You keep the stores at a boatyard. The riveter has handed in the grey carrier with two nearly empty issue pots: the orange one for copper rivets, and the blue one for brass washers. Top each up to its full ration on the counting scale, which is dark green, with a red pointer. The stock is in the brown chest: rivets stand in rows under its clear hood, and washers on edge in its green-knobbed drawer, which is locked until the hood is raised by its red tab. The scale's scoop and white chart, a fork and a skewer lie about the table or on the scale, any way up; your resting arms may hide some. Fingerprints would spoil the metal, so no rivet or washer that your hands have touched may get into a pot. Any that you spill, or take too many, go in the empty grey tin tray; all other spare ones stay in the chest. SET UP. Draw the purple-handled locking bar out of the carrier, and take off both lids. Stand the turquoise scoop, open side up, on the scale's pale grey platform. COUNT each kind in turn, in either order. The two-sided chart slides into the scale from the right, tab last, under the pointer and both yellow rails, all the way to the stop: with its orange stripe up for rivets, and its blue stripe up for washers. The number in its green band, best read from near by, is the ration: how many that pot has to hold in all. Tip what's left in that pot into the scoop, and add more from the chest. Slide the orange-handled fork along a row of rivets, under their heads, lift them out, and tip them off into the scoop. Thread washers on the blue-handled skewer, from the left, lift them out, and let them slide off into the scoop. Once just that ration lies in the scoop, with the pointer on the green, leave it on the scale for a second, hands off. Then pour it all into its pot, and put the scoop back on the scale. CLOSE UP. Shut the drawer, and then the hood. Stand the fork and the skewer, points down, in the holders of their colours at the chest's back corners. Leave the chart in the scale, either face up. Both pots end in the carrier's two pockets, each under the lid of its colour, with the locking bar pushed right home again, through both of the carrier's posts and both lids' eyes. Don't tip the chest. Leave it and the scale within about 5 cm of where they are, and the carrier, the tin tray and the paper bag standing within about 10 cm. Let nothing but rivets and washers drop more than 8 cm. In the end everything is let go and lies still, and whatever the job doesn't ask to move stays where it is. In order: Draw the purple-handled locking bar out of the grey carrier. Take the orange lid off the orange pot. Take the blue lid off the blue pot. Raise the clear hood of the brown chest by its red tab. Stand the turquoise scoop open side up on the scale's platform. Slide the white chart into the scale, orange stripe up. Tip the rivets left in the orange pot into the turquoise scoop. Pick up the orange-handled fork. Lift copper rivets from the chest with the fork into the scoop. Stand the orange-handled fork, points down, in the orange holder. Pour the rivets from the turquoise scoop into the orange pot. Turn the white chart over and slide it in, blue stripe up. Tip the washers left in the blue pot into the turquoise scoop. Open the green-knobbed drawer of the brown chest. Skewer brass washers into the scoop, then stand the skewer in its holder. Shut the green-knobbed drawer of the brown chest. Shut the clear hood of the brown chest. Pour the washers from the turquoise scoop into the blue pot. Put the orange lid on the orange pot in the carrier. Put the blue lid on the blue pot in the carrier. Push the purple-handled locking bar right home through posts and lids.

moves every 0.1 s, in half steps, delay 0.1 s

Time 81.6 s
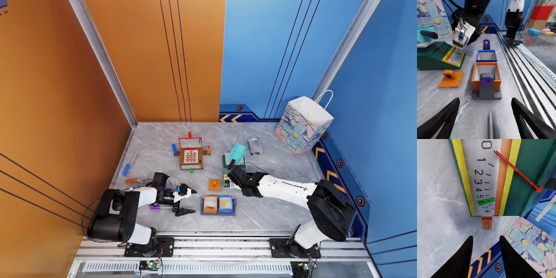C550 R551704352525578557497442581043 L484704323594534499498501400085

hold
hold
L514504499
L526510499500502502500
L537512501
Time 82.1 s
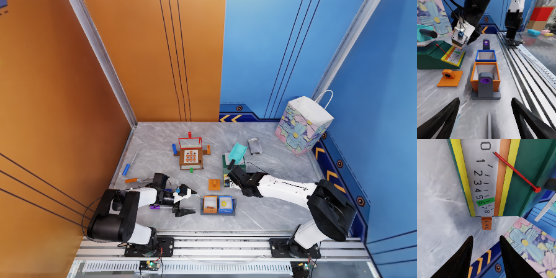C550 R551704352525578557497442581043 L484704322594534498498500400085

L541512510
L538514517503494504500
L537516521503492504500
L534514526503492504500
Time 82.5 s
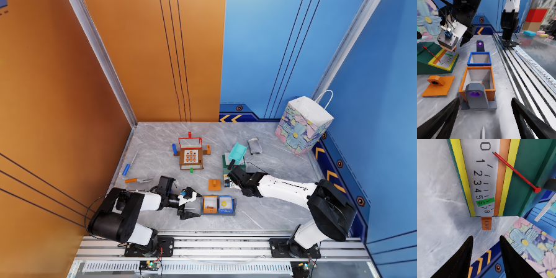C550 R551704352525578557497442581043 L491707319594532494494498400085

L534512528505490503500
L534510526507490503500
L535512520505492505500
L525508523507492503500
